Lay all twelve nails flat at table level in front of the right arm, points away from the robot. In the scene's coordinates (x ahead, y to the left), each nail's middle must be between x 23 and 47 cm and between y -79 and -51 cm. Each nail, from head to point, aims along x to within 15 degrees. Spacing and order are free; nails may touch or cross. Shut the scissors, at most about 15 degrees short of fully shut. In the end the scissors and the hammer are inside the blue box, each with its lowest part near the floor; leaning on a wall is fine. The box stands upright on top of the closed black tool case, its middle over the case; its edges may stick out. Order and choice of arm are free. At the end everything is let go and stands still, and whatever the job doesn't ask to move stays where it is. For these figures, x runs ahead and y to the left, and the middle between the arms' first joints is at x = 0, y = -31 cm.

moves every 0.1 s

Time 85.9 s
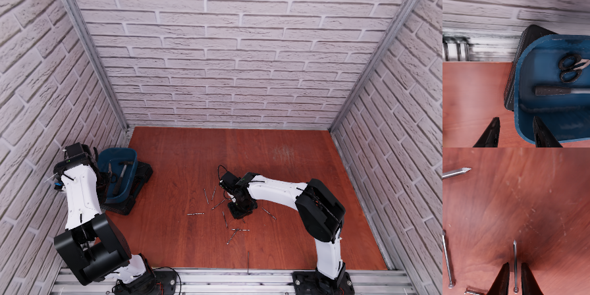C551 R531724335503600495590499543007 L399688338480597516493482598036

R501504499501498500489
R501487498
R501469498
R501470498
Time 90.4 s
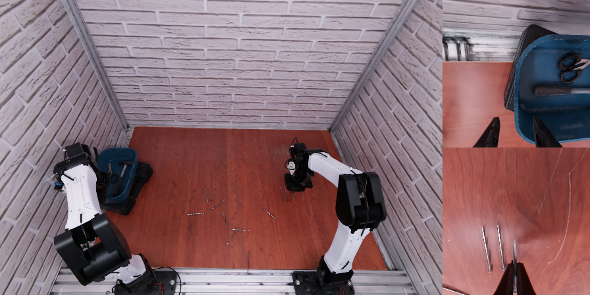C551 R589718358501600494600499499002 L399688338480597516493482598036

R507524506
R505522503
R504520501
R503516500498500501514
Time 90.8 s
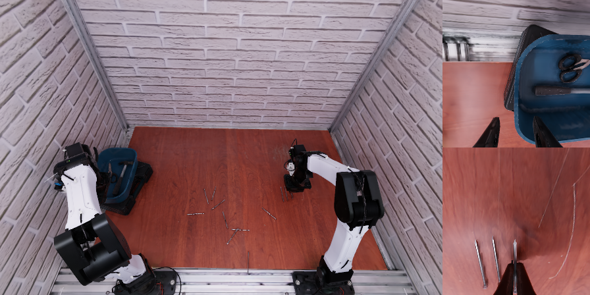C551 R589722360501600496600499499003 L399688338480597516493482598036

R503512499498501501513
R503491499498501501518
R503470499498501501508
R502471499499501501505
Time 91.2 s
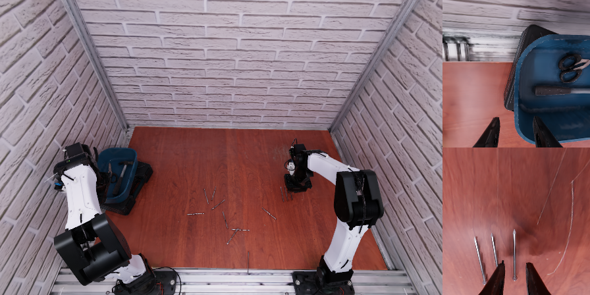C551 R590721360501600494600499499021 L399688338480597516493482598036

R502478500
R502489496
R502495497
R502496499
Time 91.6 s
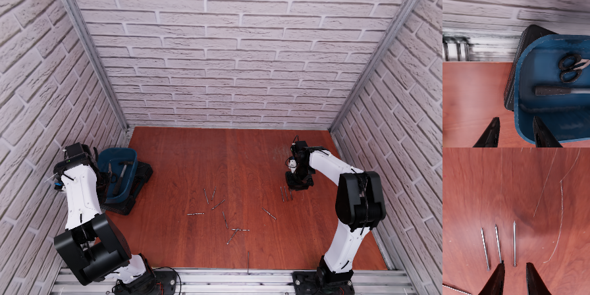C551 R590716360501600494600499499022 L399688338480597516493482598036

R502496501
R501496502
R501496502
R500497502
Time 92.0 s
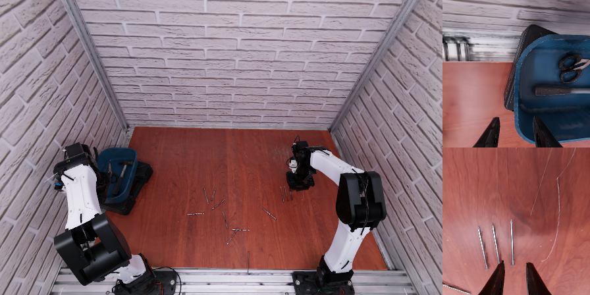C551 R590716359501600493600499499022 L399688338480597516493482598036

R499497502
R499498502
hold
hold
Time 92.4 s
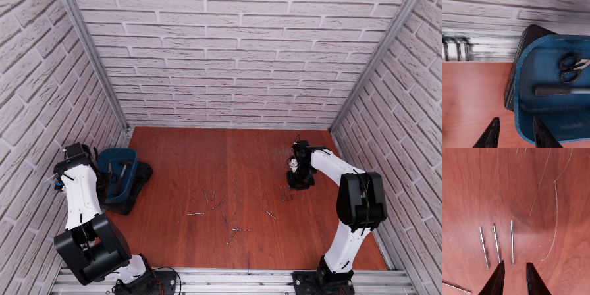C551 R590715360501600494600499499022 L399688338480597516493482598036

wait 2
R494501500
R479501501500498500500
R457501500500496500500
R431502497499494500500
R411506488498493499500
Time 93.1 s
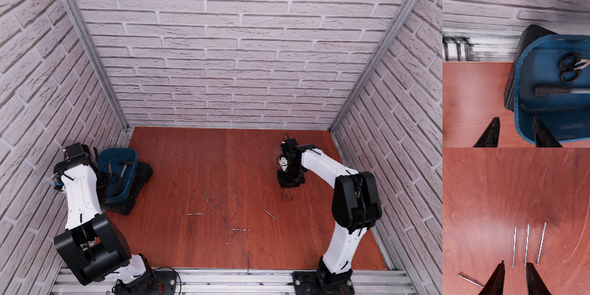C551 R580713361500600497600500505022 L399688338480597516493482598036

R401511476496494499500
R397516462495496498500
R399517450495497497500
R406516442496498497500
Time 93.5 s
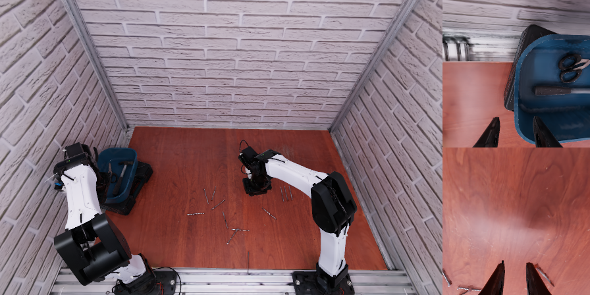C551 R540713350499600497598501521022 L399688338480597516493482598036

R418515438497499497500
R434515440497501496500
R452515449497502496500
R472515465498504495500
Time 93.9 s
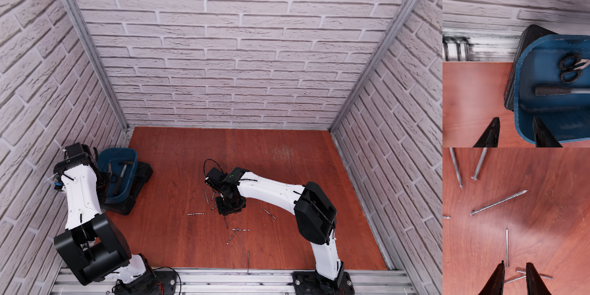C551 R516714332499600497596502528022 L399688338480597516493482598036

R490515482498505495500
R500514493498505495500
R504514499499504495500
R504514499499503496500
